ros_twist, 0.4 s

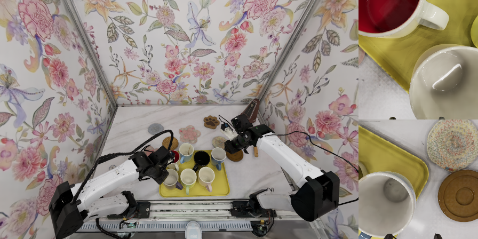R 258 -204 162, 28 15 -95, 47 -88 -1, 31. L 140 150 108, 21 -17 -96, -66 -75 -1, 32. Camera -150 62 860, 66 0 -75, -1 -100 0

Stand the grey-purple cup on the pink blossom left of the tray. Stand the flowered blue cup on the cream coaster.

right_twist: {linear: {x: 0.015, y: 0.033, z: -0.081}, angular: {x: 0.02, y: -0.02, z: -0.02}}
right_gripper: {position: 0.031}
left_twist: {linear: {x: 0.025, y: -0.021, z: -0.084}, angular: {x: -0.01, y: 0.00, z: -0.01}}
left_gripper: {position: 0.031}
